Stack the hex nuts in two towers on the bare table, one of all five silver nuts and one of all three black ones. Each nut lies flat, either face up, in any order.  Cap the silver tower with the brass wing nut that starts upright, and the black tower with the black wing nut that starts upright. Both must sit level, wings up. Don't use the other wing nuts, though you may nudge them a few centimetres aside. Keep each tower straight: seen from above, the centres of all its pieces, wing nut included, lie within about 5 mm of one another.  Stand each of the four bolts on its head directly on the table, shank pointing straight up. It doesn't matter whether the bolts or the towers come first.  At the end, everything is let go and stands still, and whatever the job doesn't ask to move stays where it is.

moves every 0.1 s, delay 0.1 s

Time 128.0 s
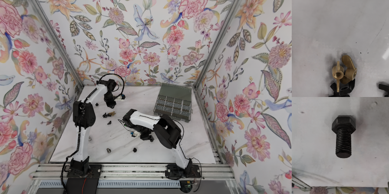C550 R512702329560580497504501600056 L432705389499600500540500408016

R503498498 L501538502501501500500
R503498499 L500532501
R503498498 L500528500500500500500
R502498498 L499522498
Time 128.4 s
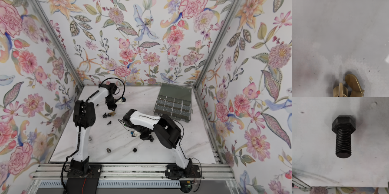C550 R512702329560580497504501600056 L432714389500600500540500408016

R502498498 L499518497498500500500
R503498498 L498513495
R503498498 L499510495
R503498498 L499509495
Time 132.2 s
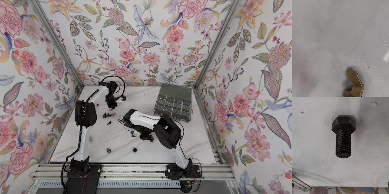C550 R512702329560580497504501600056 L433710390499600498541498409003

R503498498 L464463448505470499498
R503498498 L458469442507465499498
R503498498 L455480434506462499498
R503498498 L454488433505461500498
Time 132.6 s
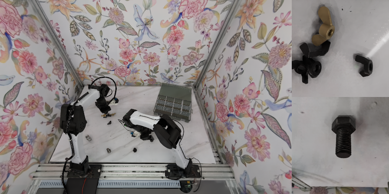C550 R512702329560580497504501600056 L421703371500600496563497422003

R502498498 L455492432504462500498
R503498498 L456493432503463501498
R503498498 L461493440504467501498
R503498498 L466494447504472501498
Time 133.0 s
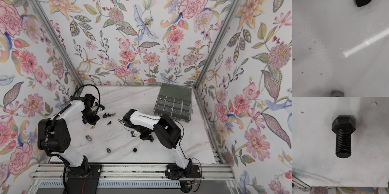C550 R512702329560580497504501600056 L406701347501600496587497450003

R502498498 L476498464503480501498
R503498498 L484503477503486501498
R503498498 L492508488502492501498
R503498498 L496512493502495501498
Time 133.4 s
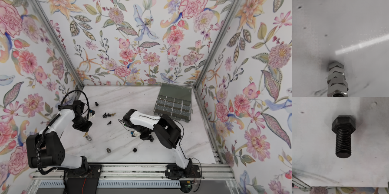C550 R512702329560580497504501600056 L399701336501600498595498468003

R502498498 L498509495502497501498
R502498498 L498506496502497501498
R503498498 L498502496502497501498
R503498499 L498501496501497501498
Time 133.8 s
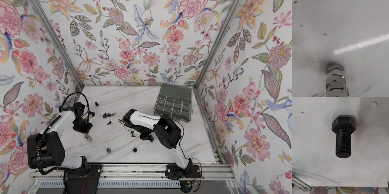C550 R512702329560580497504501600056 L399704335501600498595498469003

R503498498 L498500496501497501498
R502498498 L498500495501497501498
R502498498 L498500495501497501498
R503498498 L498500495501497501498
R503498498 L499499496
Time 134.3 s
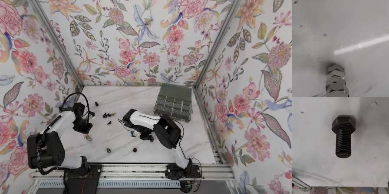C550 R512702329560580497504501600056 L399704335501600498595498470003

R503498498 L499498498
R503498498
R503498498
R503498498
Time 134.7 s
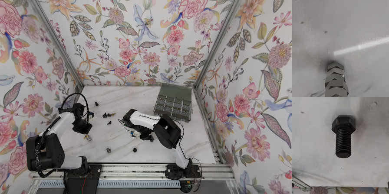C550 R512702329560580497504501600056 L398704334501600499596499472003

R503498498
R503498498
R502498498
R503498498
R503498498
R503498498
R502498498
R502498498
R503498498
R503498499
R503498499
R502498498
R502498498
R502498498
R503498499 L500500500500500500518
R502498498 L500501500500500500518
R502498498 L500496500500500500513
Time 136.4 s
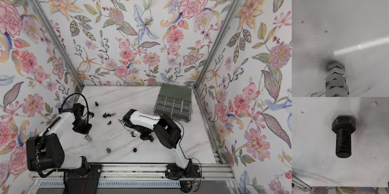C550 R512702329560580497504501600056 L398704334501600499596499472013

R502498498 L500492500
R503498499 L500473500
R503498499 L500455501
R502498498 L500449503
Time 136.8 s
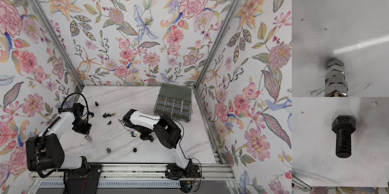C550 R512702329560580497504501600056 L398701334501600499596499472019

R502498498 L500455498
R502498498 L501475491497500499500
R503498499 L502489490496500499500
R502498498 L501495493497500499500
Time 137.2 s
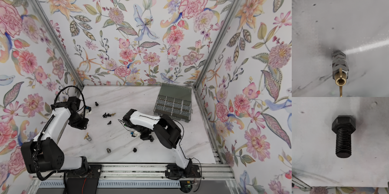C550 R512702329560580497504501600056 L398689336500600502596501472019

R502498498 L501495497
R502498498 L501495499
R503498499 L501495500
R503498499 L501495501
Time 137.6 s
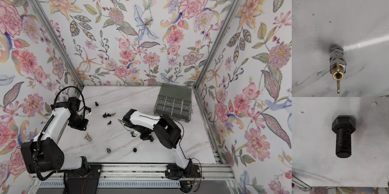C550 R512702329560580497504501600056 L398689334500600499596499472019

R502498498 L500496502
R502498498 L500498501
R502498498
R503498499
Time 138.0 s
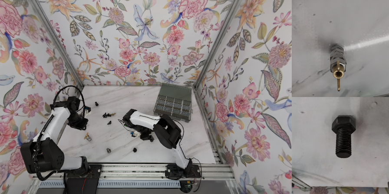C550 R512702329560580497504501600056 L398688334500600500596500472019

R503498498
R502498498
R502498498
R503498498
R503498499
R503498498
R502498498
R502498498
R503498498
R503498499
R503498498
R502498498
R502498498
R503498498
R503498499 L502500507
R502498498 L504500513500501500500
R502498498 L510501530500504500500
R502498498 L516504543498506500500
R503498498 L523508560497509500494
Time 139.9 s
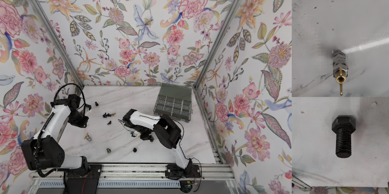C550 R512702329560580497504501600056 L398687338500600501596500471019

R503498498 L526510570498510500494
R503498498 L528517575498511500500
R503498498 L528524575498511500500
R502498498 L526530568498510500500
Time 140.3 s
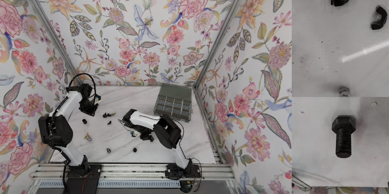C550 R512702329560580497504501600056 L407689364500600500591500459014

R502498498 L524533560498509500500
R503498498 L519533542498507500500
R503498499 L515531530499506500500
R503498498 L510529513498504500500
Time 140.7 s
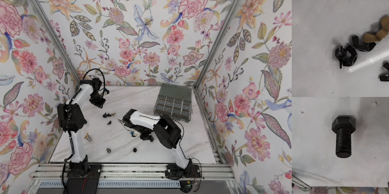C550 R512702329560580497504501600056 L413697384500600501587501451014

R502498498 L507526506498503500500
R502498498 L506522501498502500500
R503498498 L505522497496502500500
R503498499 L505521495495501500500
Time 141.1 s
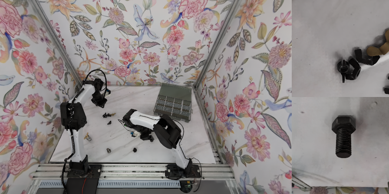C550 R512702329560580497504501600056 L414700387500600503587501450014

R503498498 L505519495495501500500
R502498498 L505519495495501500500
R502498498 L505519495495501500500
R503498498 L505519495495501500500
R503498499 L505516495496501500500
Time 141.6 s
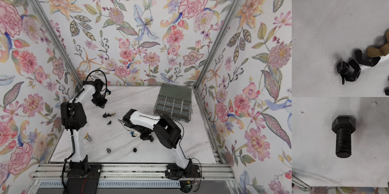C550 R512702329560580497504501600056 L414702386500600501586501450014

R503498498 L504510496
R502498498 L502502499
R502498498
R503498498 L500498501
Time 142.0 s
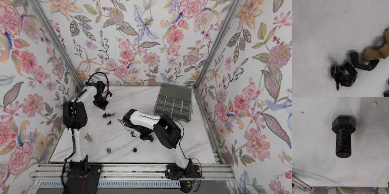C550 R512702329560580497504501600056 L415706385499600498586500449014

R503498498
R503498498
R503498498
R503498498
R502498498
R502498498
R503498498
R503498498
R503498498
R503498498
R502498498
R502498498
R503498498
R503498499
R503498499
R502498498 L500509504502500500500
R502498498 L501520508503500500500
R502498498 L500530506
R503498499 L500536502
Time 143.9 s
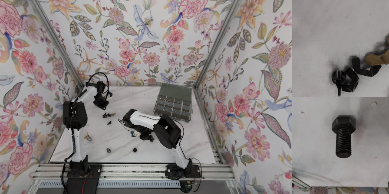C550 R512702329560580497504501600056 L415708386500600500586500449014

R503498498 L500534500499500500500
R503498498 L500531500
R502498498 L500525499
R502498498 L499522496497500500500
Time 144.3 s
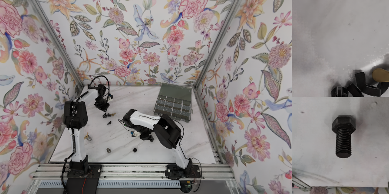C550 R512702329560580497504501600056 L415715386500600501586501449014

R503498498 L499517496497500500500
R503498499 L500514497497500500500
R503498499 L500513497
R502498498 L500513496497500501500
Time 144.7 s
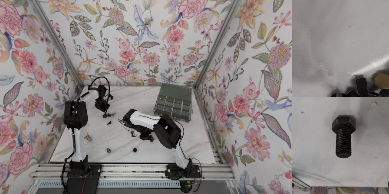C550 R512702329560580497504501600056 L415717386500600501586500449014

R502498498 L500513496497500501500
R502498498 L499512496497500501500
R503498498 L499511496497500501500
R503498498 L499507496
R503498498 L499503498
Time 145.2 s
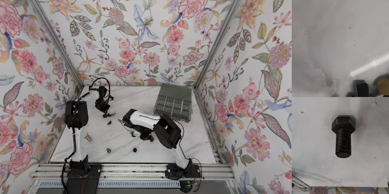C550 R512701329560580497504501600056 L415719386500600499586499449014

R503498498
R503498498
R503498498
R503498498
R503498498
R503498498
R503498498
R503498498
R503498498
R502498498
R503498498
R503498498
R503498498
R502498498
R503498498
R503498498
R503498498 L500500500500500500486
R503498498 L500500500500500500486
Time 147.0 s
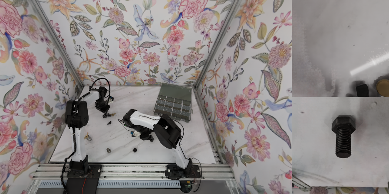C550 R512701329560580497504501600056 L415720385500600498586499449009

R503498498 L498497502
R502498498 L496494503
R502498498 L496488504
R503498498 L496483504
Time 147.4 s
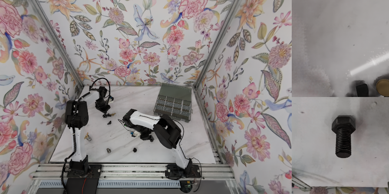C550 R512701329560580497504501600056 L415720385500600498586499449003

R503498498 L496476499499500500498
R503498498 L496470493497500500498
R503498498 L492464492498499500498
R503498498 L487458494500497500498
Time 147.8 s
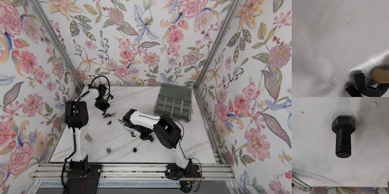C550 R512701329560580497504501600056 L415714386500600497586499449003

R503498498 L470461489502491500498
R503498498 L455463485505486499498
R503498498 L436469474505480500498
R503498498 L426477466504477500498
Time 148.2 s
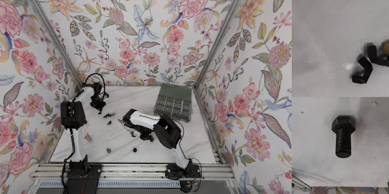C550 R512701329560580497504501600056 L407708382500600496590498457003

R503498498 L429485468504478500498
R503498498 L437489473504480501498
R502498498 L457496484505486501498
R502498498 L471500491506491501498
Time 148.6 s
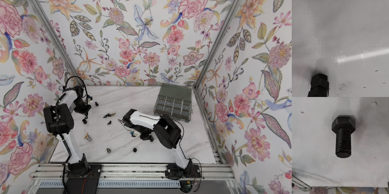C550 R512701329560580497504501600056 L384706371502600495598497481003

R503498498 L486503497505496501498
R503498498 L494503501505498501498
R503498498 L497499502505499501498
R502498498 L497498501504499501498
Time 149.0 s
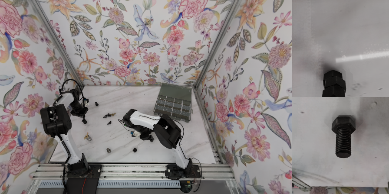C550 R512701329560580497504501600056 L380710368502600495599498485003

R503498498 L497496501504499501498
R503498498 L497496501503499501498
R503498498 L497496500503499500498
R502498498 L497496501
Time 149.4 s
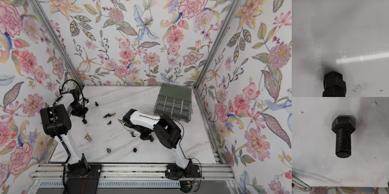C550 R512701329560580497504501600056 L380710369501600496599498485003

R503498498 L497496501
R503498498 L497496500
R503498498 L497496500
R503498498 L497496501
R503498498 L498496501
R503498498 L499497501
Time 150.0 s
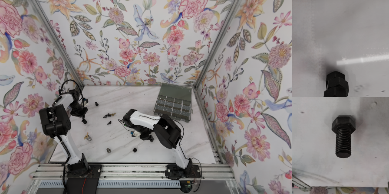C550 R512701329560580497504501600056 L379710368501600497599499486003

R503498498 L501497500
R502498498 L501497500
R503498498 L501497500
R503498498 L501498500
R503498498
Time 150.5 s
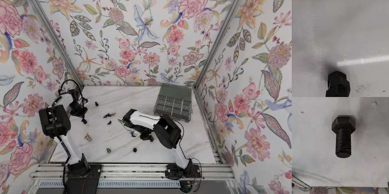C550 R512701329560580497504501600056 L379709369501600498599499487003

R502498498
R502498498
R503498498
R503498499
R503498498
R502498498
R502498498
R503498498
R503498499
R503498498
R502498498 L500500500500500500518
R502498498 L500500500500500500518
R502498498 L500496500500500500513
R503498499 L500491500
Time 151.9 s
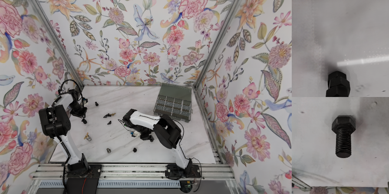C550 R512701329560580497504501600056 L379709369501600498599499487019

R503498498 L500469500
R503498498 L500447501
R502498498 L500441500501500500521
R503498498 L502447495499500499521
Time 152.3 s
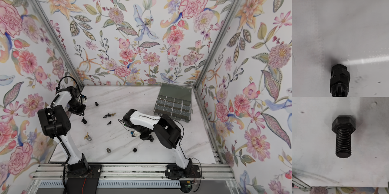C550 R512701329560580497504501600056 L378700371500600501599500486024

R503498498 L504472488496500498511
R502498498 L504492487494500498500
R502498498 L503503488494500498500
R503498498 L502503492496500498500
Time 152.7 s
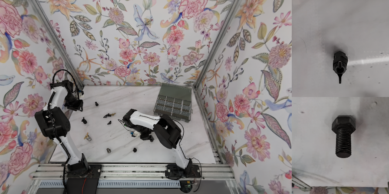C550 R512701329560580497504501600056 L378689371500600503599501487040

R503498499 L501503495497500499500
R503498498 L500503497
R502498498 L500503498
R502498498 L500503499
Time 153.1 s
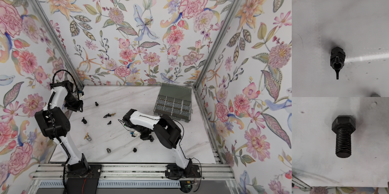C550 R512701329560580497504501600056 L379689370501600500599499487040

R503498498 L499503500
R503498498 L499503500
R503498498 L499503500
R503498498 L499503500
R503498498 L499503500
R502498498 L499503500
R502498498 L500503500
R503498498 L500503500
R503498499 L500503500
R503498498 L500503500
R502498498 L500502500
R502498498
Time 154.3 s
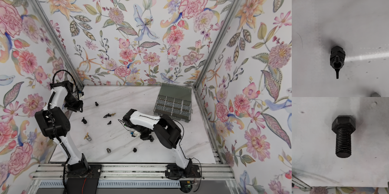C550 R512701329560580497504501600056 L379689369501600499599499487040

R503498498
R503498499
R503498498
R502498498
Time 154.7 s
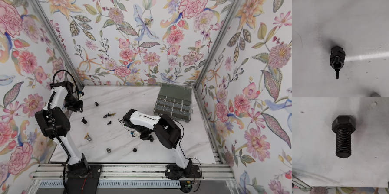C550 R512701329560580497504501600056 L379689369501600499599499487040

R502498498
R503498498
R503498499
R503498498
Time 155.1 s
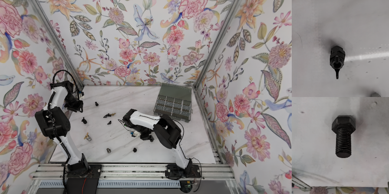C550 R512701329560580497504501600056 L379689369501600499599499487040

R502498498
R502498498
R503498498
R503498498
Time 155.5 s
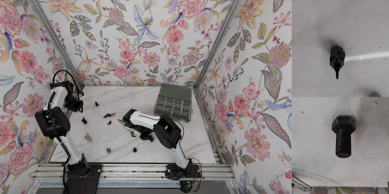C550 R512701329560580497504501600056 L379690369501600499599499487040

R503498498
R502498498
R503498498
done
